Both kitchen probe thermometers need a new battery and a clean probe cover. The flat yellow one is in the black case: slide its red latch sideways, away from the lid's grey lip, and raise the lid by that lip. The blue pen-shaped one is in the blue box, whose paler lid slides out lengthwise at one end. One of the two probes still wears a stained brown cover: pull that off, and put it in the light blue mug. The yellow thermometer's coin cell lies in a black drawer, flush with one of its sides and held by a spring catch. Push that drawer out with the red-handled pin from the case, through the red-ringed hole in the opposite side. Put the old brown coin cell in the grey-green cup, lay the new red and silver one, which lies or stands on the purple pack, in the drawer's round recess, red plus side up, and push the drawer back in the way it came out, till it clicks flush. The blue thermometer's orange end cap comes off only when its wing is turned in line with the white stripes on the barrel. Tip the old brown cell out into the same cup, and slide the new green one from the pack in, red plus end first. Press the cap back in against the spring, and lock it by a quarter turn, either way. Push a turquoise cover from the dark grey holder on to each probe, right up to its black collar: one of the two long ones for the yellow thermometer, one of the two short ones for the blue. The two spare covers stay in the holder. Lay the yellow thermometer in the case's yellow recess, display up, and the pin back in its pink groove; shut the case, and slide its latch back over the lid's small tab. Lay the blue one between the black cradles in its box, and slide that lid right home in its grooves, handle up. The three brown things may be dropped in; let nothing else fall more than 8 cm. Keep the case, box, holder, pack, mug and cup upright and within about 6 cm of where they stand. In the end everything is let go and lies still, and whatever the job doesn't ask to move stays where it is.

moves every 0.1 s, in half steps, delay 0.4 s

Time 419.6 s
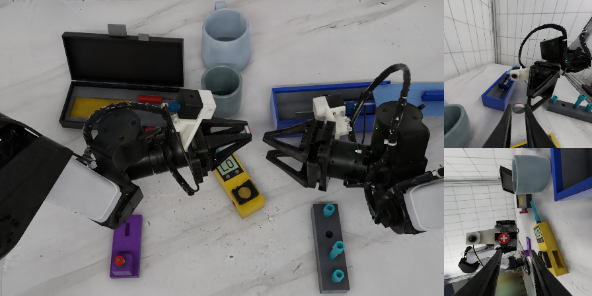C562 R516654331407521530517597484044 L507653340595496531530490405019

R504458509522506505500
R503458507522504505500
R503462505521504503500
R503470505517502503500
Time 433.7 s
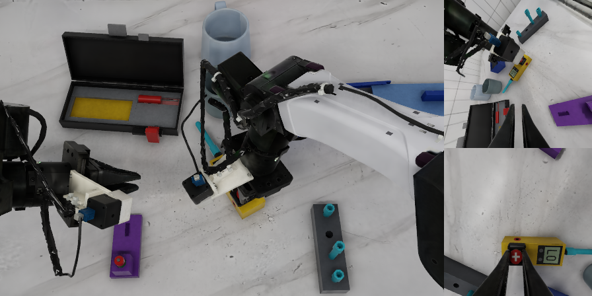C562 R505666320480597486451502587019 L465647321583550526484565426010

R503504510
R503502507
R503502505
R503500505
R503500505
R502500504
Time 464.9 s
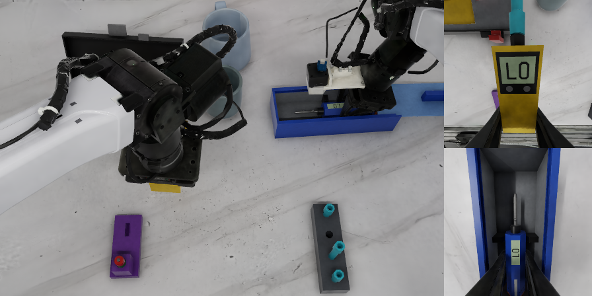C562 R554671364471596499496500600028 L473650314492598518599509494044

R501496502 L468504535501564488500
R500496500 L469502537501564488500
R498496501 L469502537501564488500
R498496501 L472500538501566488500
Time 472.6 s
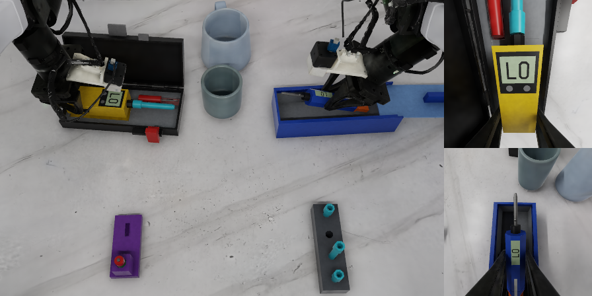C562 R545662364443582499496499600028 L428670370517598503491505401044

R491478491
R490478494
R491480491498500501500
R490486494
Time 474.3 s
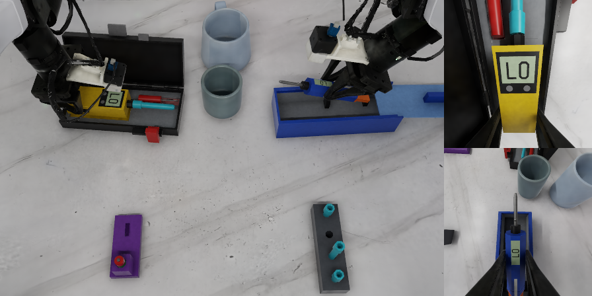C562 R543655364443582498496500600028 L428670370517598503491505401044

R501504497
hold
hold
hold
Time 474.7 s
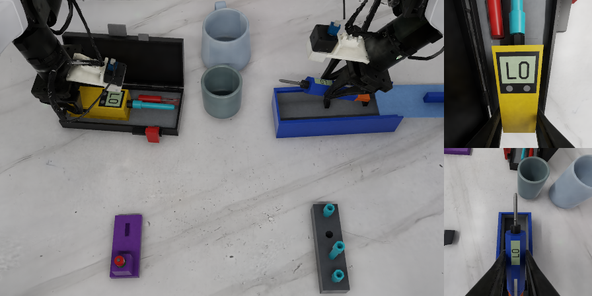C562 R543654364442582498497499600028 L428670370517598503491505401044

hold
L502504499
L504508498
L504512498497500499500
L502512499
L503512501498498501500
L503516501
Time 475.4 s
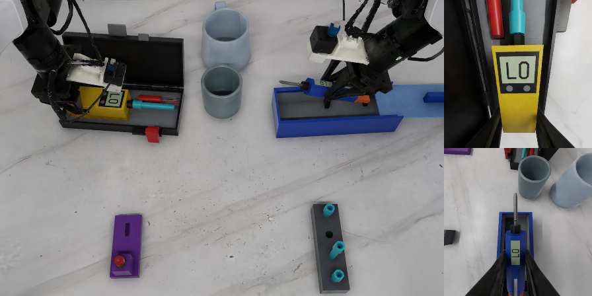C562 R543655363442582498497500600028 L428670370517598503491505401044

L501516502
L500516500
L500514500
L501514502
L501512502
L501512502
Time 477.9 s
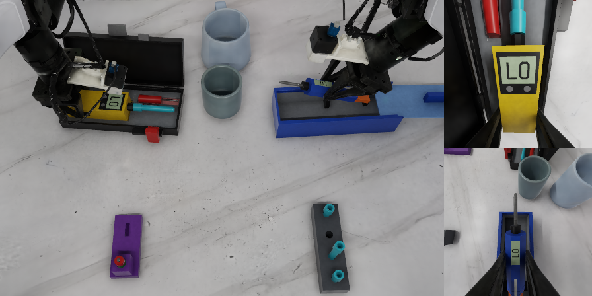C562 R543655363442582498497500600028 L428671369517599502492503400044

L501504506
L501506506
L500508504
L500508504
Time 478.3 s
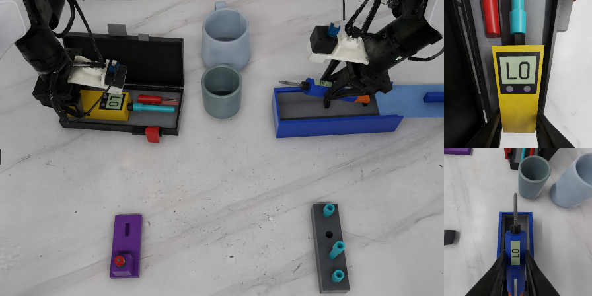C562 R543655363442582498497500600028 L428672369517599501492502400044

L500508504
L500508504
L500508504
L500508504
L500508504
L501508506
L500508504
L500504504
L500500504
L502496504504502500500
L500492504
L500492504
L500492504
L500492504
L500492504
L500492504
L500492504
L500492504
L500492504
L500492504
L500492504
L502482504
L500472504
L500474504
L502474504
L500474504506500499500
L500470504506500499500
L501470502506500499500
L501470502
L501472502
L501472502
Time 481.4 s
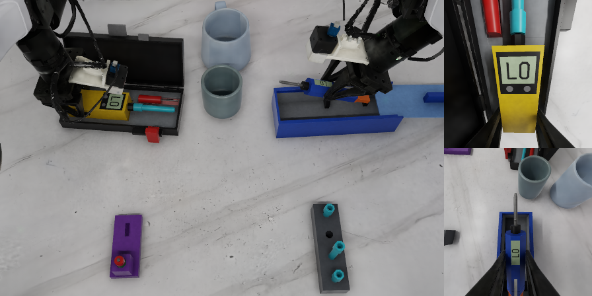C562 R543655363442582498497500600028 L428672370517599501492502400044

L501476502
L501482502
L501488502
L501496502
hold
L501494502
L500492500
L500492500
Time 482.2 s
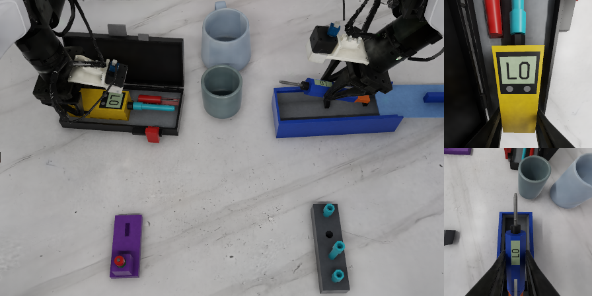C562 R543655363442582498497500600028 L428671370517599502492503400044

L500490500
L501488502
L501488502
L501490502
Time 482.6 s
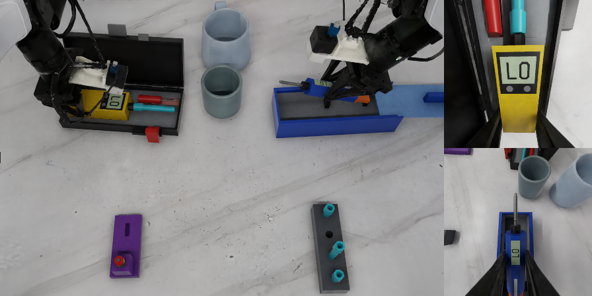C562 R543655363442582498497500600028 L428672370517599502492503400044

L500494500
hold
hold
hold
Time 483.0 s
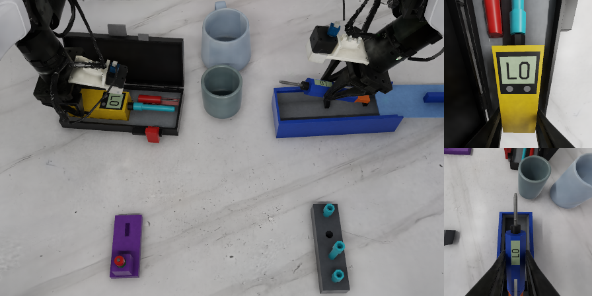C562 R543655363442582498497500600028 L428671370517599503492504400044

hold
L500506500
L502508499
L502510499
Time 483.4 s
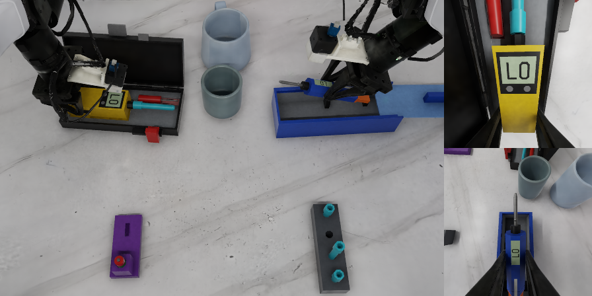C562 R543655363442582498497500600028 L428670370517599503492505400044

L503510501
L501510502
L502512504
L503512501
L503510501
L502508499
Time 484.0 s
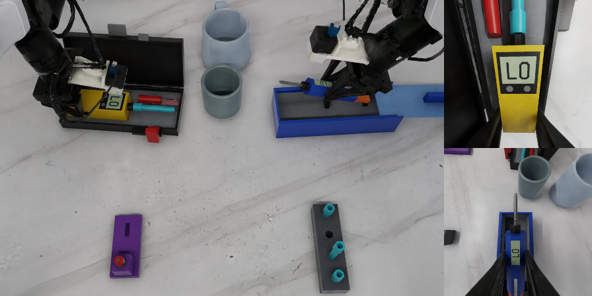C562 R543655363442582498497500600028 L428671370517599503492504400044

L502508499
L502508499
L502508499
L502506499
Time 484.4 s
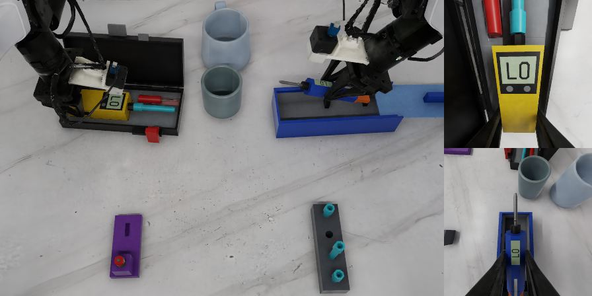C562 R543655363442582498497500600028 L428672370517599503492505400044

L502506499
L502506499
L502506499
L502506499
L502506499
L502506499
L502504499
L502506499
L502504499
L502504499
L502504499
L500504500
L500504500
L500504500
L501504502
L500504500
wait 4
R489492492491512495500 L501500502500500500514
R478482482480526492500 L501500502500500500510
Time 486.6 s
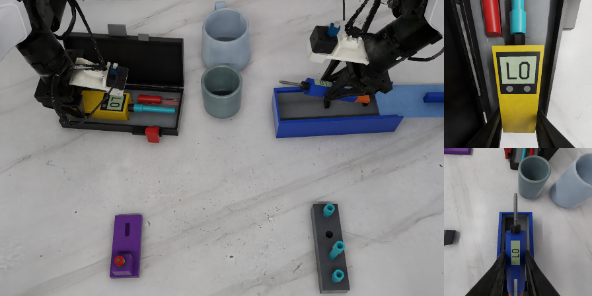C562 R543655363442582498497500600028 L428673370517599503492504400044

R466474470472536489500 L498500501500500500505
R459462464471538485500
R459460464470540483500 L497478504505500502500
R462464463467544482500 L496454506510500502500
R467470458465546482500 L496426502511500504500
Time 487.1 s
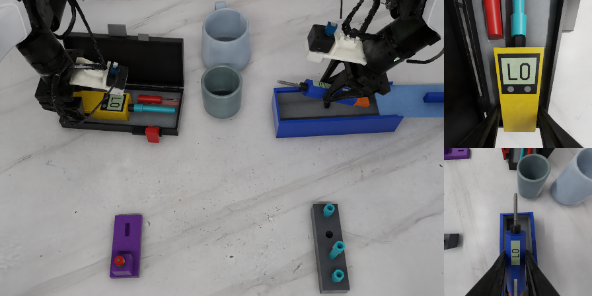C562 R542654362443582497503506600028 L429672370518598503492505400055

R467470458463546482500 L497398499512502506500
R472472460465542483500 L501382479515504513500
R475474466470538483500 L505378455516506519500
R478472473474534483500 L507390437514506524500
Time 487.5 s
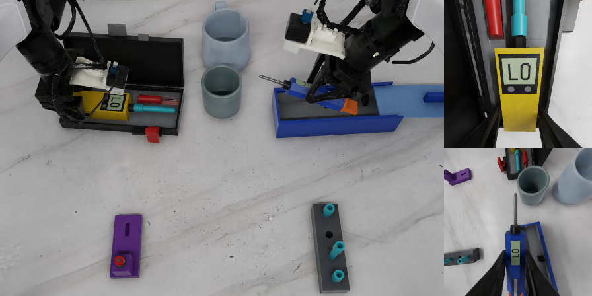C562 R534648356447585495521518596028 L429672370518598503492505400054

R480466476480532485500 L508406429513506527495
R480466476481530487500 L507422430513504527495
R479468475481530487500 L504430429513504527500
R487474482486522489500 L496446451512502521500
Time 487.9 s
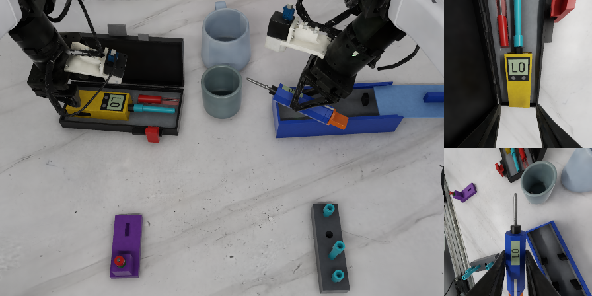C562 R529646350452587489539533586028 L431658368515598510489511401054

R485476483488522488500 L502448453518500518500
R483478484486524489500 L510452446520500519500
R478478482485526487500 L520450435525502519500
R482480486489520490500 L517450456525502515500
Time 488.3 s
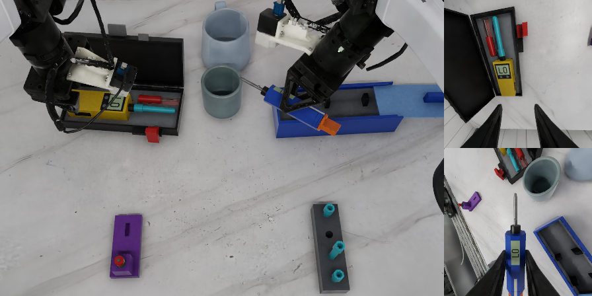C562 R525643346454588486552539576028 L436646358506599514483514403050

R481488484486520489500 L517454461528500511500
R483494484483522488500 L519462460530498512500
R479500484482524486500 L526468443531498514500
R481504487486520489500 L523466460527498509500
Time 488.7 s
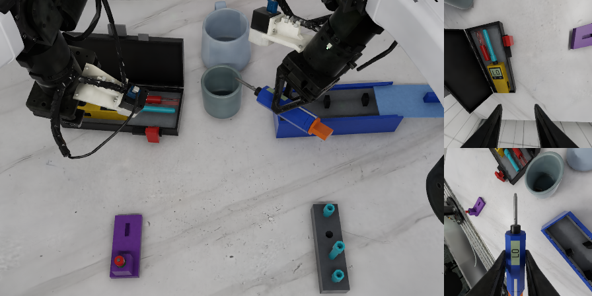C562 R522640344456588484561542567028 L441640348500598519477519404050

R481512489483520488500 L520462464530496508495
R480516492483522488500 L518464463533494509495
R475520490481524487500 L525468446535496512500
R479524492483520488500 L520466459530498508500
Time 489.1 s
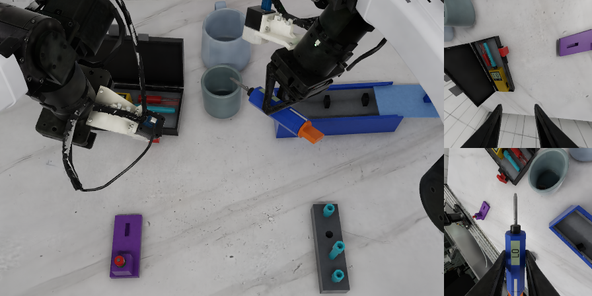C562 R519637341457589482568545558028 L448636339497596529472527408050

R477530493481520487500 L517464465532494507500
R477536493481522487500 L516466464535492508500
R473540491478524486500 L527466449537496509500
R477536493481520487500 L518468463532496507500
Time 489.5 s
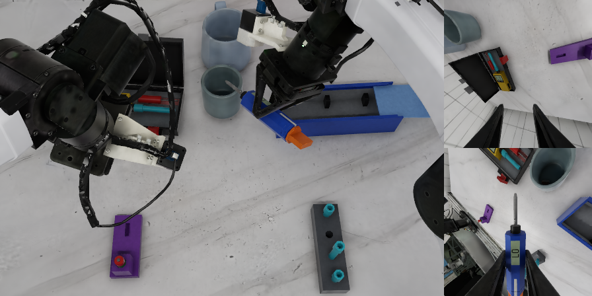C562 R515636338458588480574546548028 L455632329496592539467535412045

R474540492481520487500 L517470472533492504500
R472544493478524486500 L522474472533492504500
R469540491478526486500 L533480462533496504500
R461542488473530486500 L543484464534498501500
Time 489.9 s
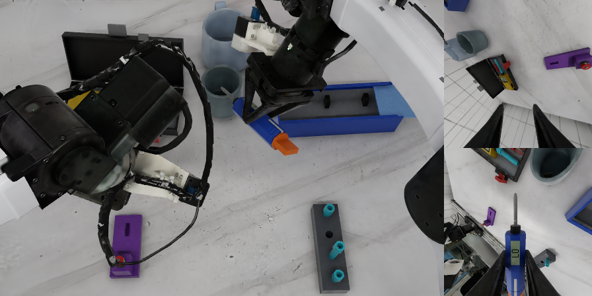C562 R512637336459588477580547537028 L463628320495587549462544419045

R455546484471534485500 L543490475536496501500
R450548484468538484500 L550498485535494499500
R450544484469538486500 L553506495532494498500
R460536490475530490500 L537504507528492498500
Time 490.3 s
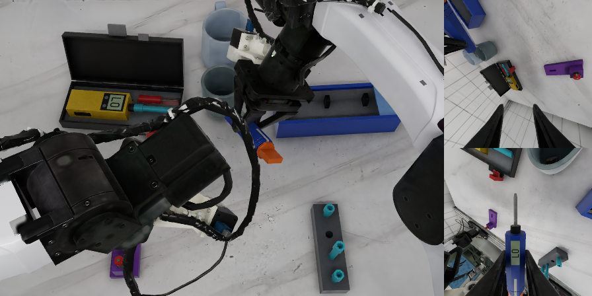C562 R508640333460588473586546523028 L472626313497581559459553426045

R463532493478528491500 L530500512526494494500
R465530497480526492500 L527494514524494495500
R467532496483522493500 L528496511522496496500
R469532495484518494500 L525498510521496497500
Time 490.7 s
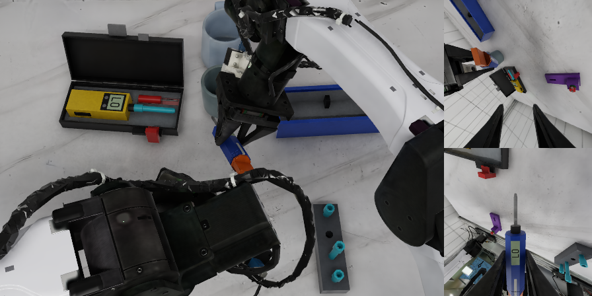C562 R502644329462586467591541502028 L482627307499574567456560433045

R474530497487514495500 L517492512520496495500
R477530498488512494500 L506484513517496494500
R479532497488512493500 L500484513515496495500
R475534494488512493500 L495486513514496498500
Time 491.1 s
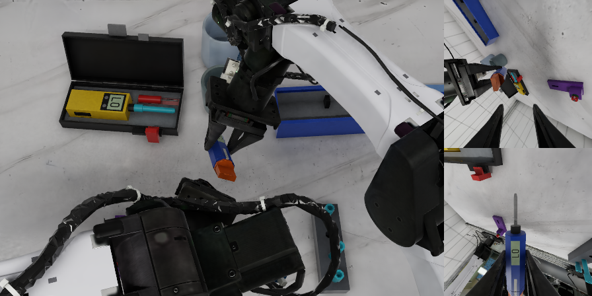C562 R498646327460585465592538488028 L487629306500571571456563436045

R475534494487512495500 L494486512513496498500
R473532495488510494500 L493488512512496501500
R481530498491506495500 L492488511512496501500
R487532500494502496500 L494490510511496499500
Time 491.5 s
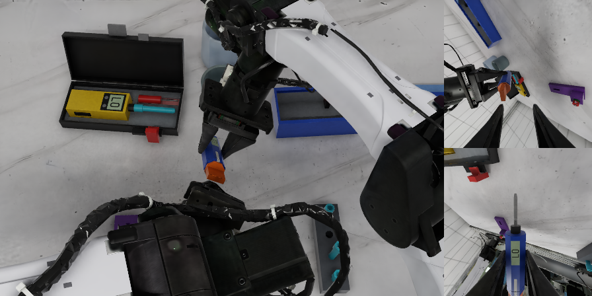C562 R496647326460584463591535481028 L489629306501569572457565438045

R489526501 L495492507509496500500
R490524503 L495494504
R492524502 L498496501
R492524502
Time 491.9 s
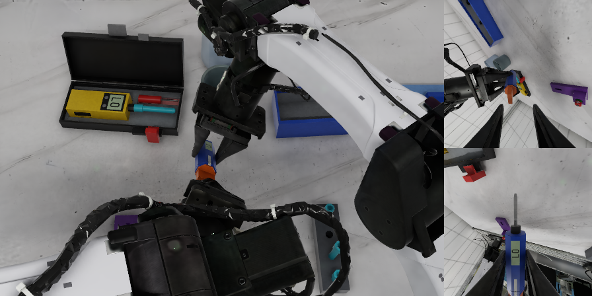C562 R494648324459583462591533475028 L489629306501568573457567439045

R494522501
R494514501
R496504502
R498496501
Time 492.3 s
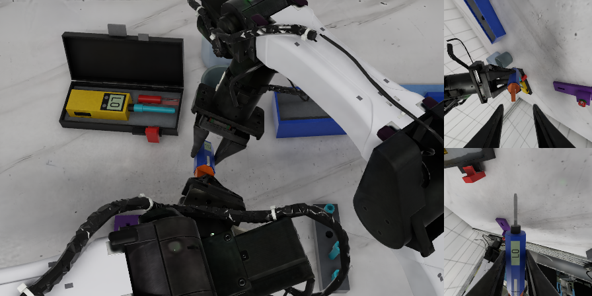C562 R494649325459583462591533475028 L489628307499565576458569441045

R499496503
R501496502
hold
hold
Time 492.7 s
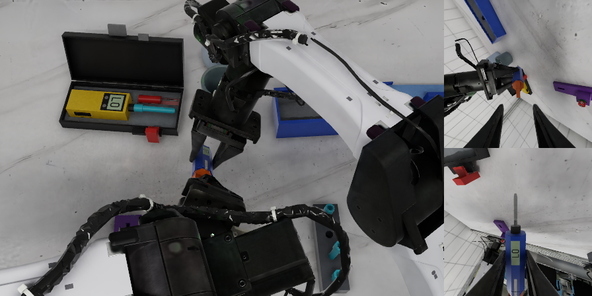C562 R493651324460583460591532475028 L489628307499565576458569441045

hold
L501508511499500498495
L504516522500500496495
L505520529500500496490
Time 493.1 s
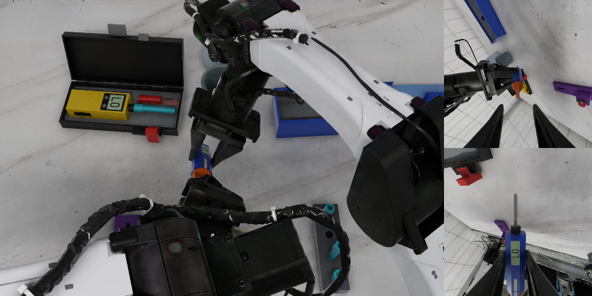C562 R493651325460583461591532475028 L489628307499565576458569441045

L505520533500500496492
L506512526
L506514522
L508514521
L505518520
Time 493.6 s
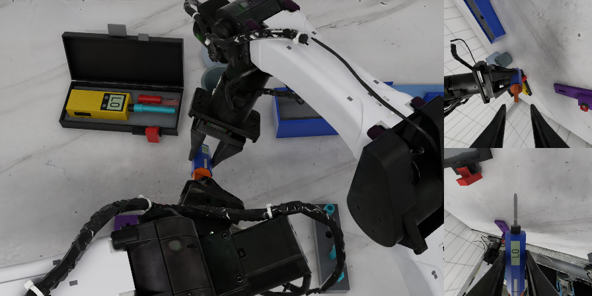C562 R493651325460583461591532475028 L488630309499564577459570441035

L503518521497504499495
L505518520496504500495
L505518520
L506514517
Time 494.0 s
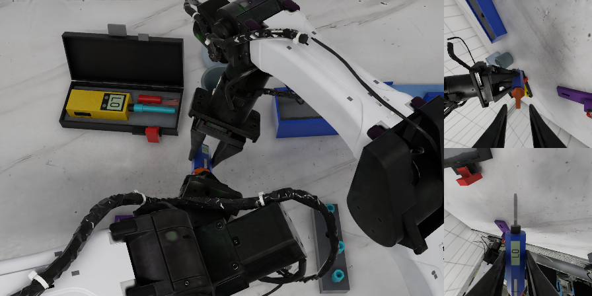C562 R493651325460583461591532475028 L488632312500564577461571442033

L506514513
L503514507
L503510507
L501510506
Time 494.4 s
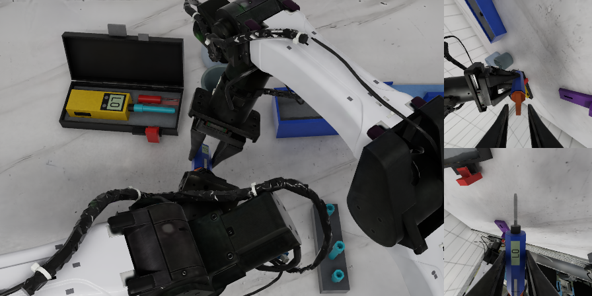C562 R493651325460583461591532475028 L488633314501564577461571442029

L501508506497500504495
L501510506497500504495
L501508506496500502490
L501508506496500502490
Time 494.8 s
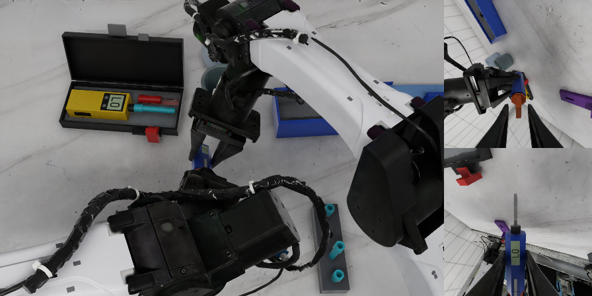C562 R493651325460583461591532475028 L488634314501564577461571442029

L503508505496500502490
L504506505499502503492
L505502502498502501494
L504500500500502500495
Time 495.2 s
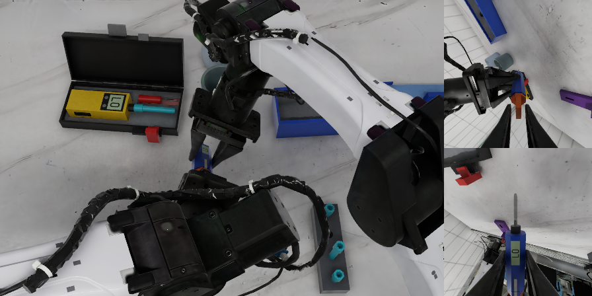C562 R493651325460583461591532475028 L488634315501564577461571441019

L502500499498500501495
L502500499498500501495
L502500499498500501495
L502500499499500498505
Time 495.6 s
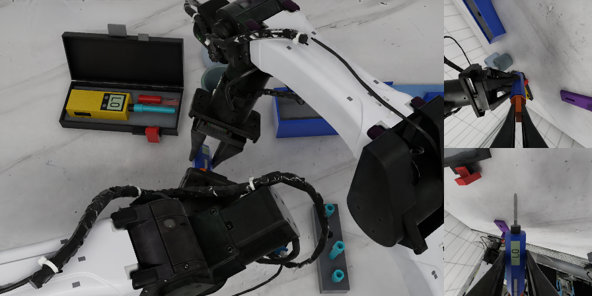C562 R493651325460583461591532475028 L488635315501564577460570441008

hold
hold
hold
L502500499501472464500
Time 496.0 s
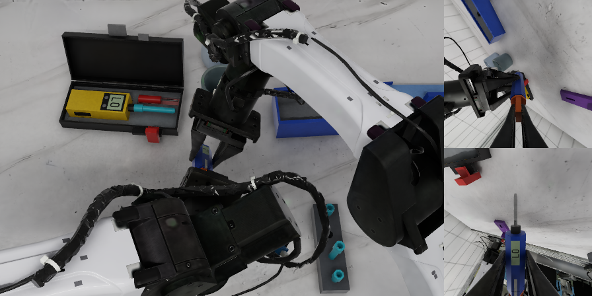C562 R493651325460583461591532475028 L488635315500564576459570441008

L500500500504442429500
L500500500506418402500
L502500499507404386500
L502500499506398379500
L500500500507394375500
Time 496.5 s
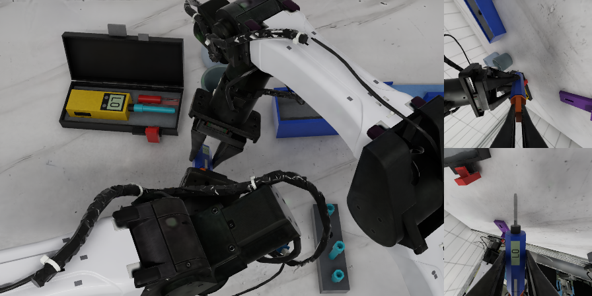C562 R493651325460583461591532475028 L488635315500564577467572439008

L500498500508394374500
L500498500508392374500
L500498500506420406500
L500498500505450440500
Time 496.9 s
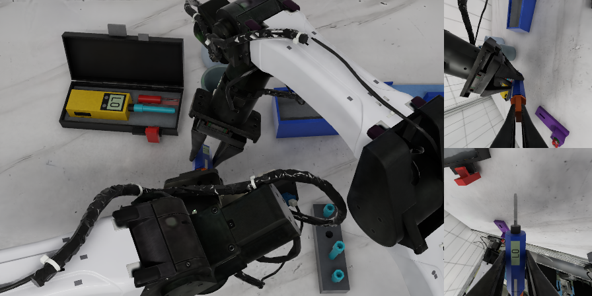C562 R493651325460583461591532475028 L485638313498563578533574441008

L500498500503474470500
L498498501503486483500
L497494495502492490500
L497490490502494495500
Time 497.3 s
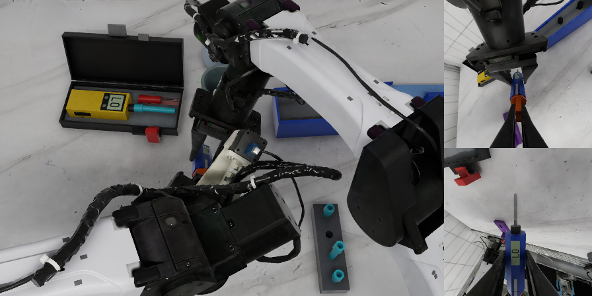C562 R493651325460583461591532475028 L485641310495562578585544471008

L498486486
L497484484
L495478476
L492474470
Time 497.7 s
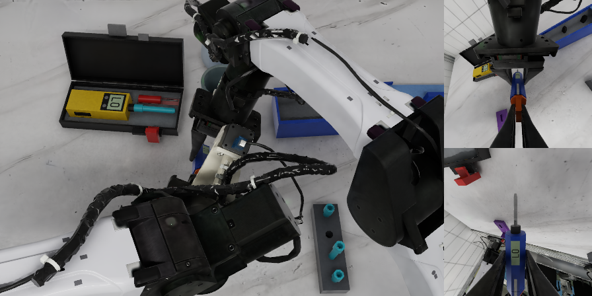C562 R493651325460583461591532475028 L486642309495562578591535478008

L495466462
L494458459
L493458472
L489466487507498501500
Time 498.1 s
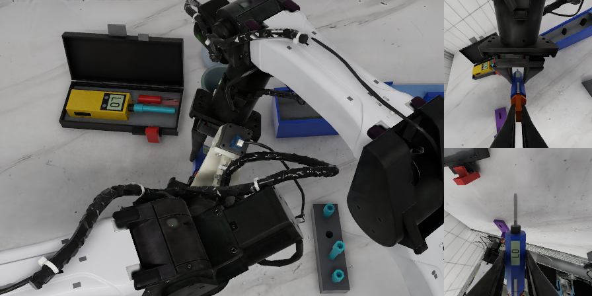C562 R493651324460583460591532475028 L486641308494563578592533480008

L485474496507498501500
L487476500507498501500
L489476501507500501500
L491476500507500501500
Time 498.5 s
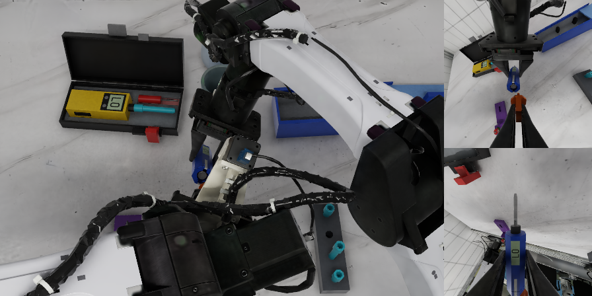C562 R493651324460583460591532475028 L488638302495564577592533478008

L492476502509500500500
L495480503509500500500
L497486504507500501500
L499494503
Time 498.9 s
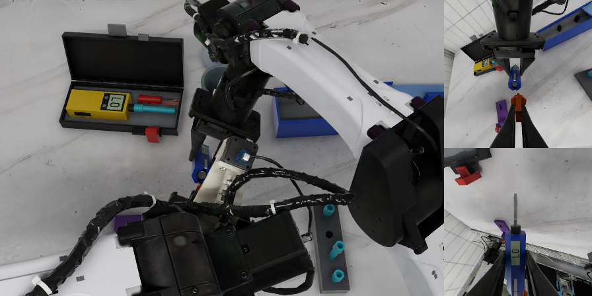C562 R493651325460583460591532475028 L487638302494564576592534478008

hold
hold
hold
hold
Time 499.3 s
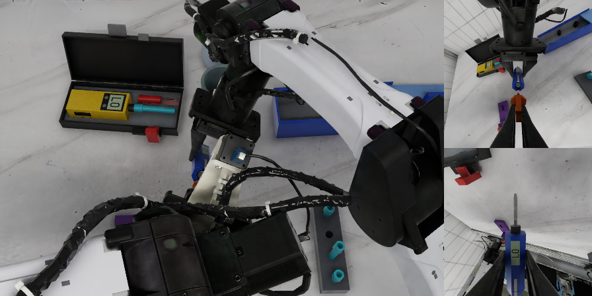C562 R493651325460583460591532475028 L486635302494562578592534480008

R512488516507514497500 L474516497483504502500
R526478532513526494500 L447530492467510500500
R525478528513524494500 L448530489467510500500
R531468541517528494500 L438538490461510501500
R534468544518532491500 L439548489455514504500
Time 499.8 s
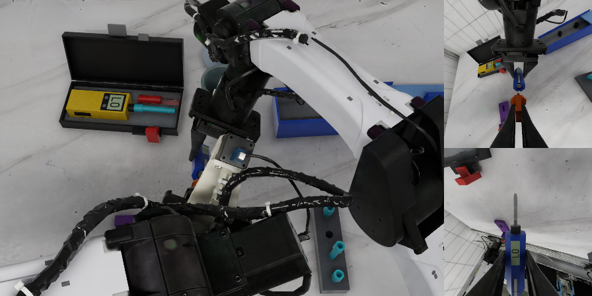C562 R493651325460583461591532474028 L486635302494561579592535480008

R533480535514528491500 L443556487458514505500
R536476538515532490500 L438558492455514504500
R539474544517534490500 L440558495452518501500
R533480537515530490500 L449554496456516501500
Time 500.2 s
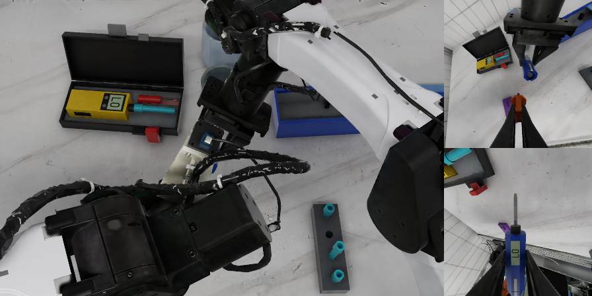C562 R496647328457585470588532466028 L477635303497570571592530474008

R534478544518532491500 L452556501455518499500
R534482548520532490500 L455560504454520497500
R531486545518530491500 L459558506459518498500
R529488555520532490500 L456566510457518498500
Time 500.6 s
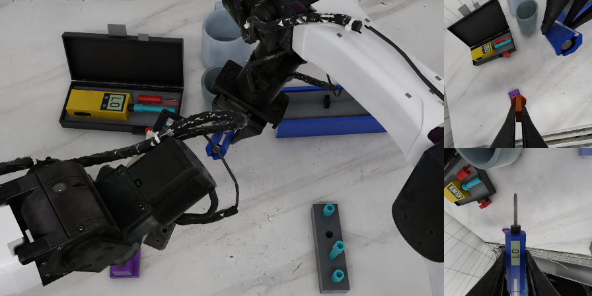C562 R501643331457588480584531456028 L468639304497581559591527469008

R529492560520534490500 L460574510453520498500
R526496559518530491500 L463570511454518497500
R525500566521532492500 L462564518455516495500
R523504571521534492500 L466552527458516491500
